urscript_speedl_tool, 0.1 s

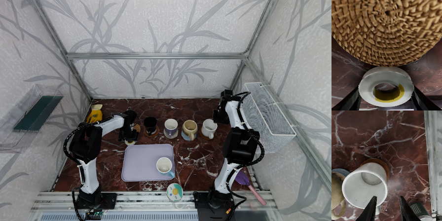R 331 742 517, 8 98 17, 97 -4 -24, 38. L -238 870 459, 0 100 -1, 100 0 0, 74. Camera 883, 0 77 64, 100 0 0

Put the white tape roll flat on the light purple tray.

speedl(in_tool([0.000, 0.000, 0.000, 0.00, 0.00, 0.00]), a=5) # right
rq_move(151) # right
speedl(in_tool([-0.002, -0.014, -0.096, 0.04, -0.06, 0.00]), a=5) # left
rq_move(67) # left
